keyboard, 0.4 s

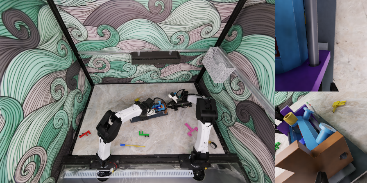R 232 836 524, -94 35 4, 21 46 86, 0. L 32 840 435, 6 95 31, 20 29 -94, 36. Camera 905, -2 77 64, 100 2 0

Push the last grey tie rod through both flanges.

L> a2 r21 s7
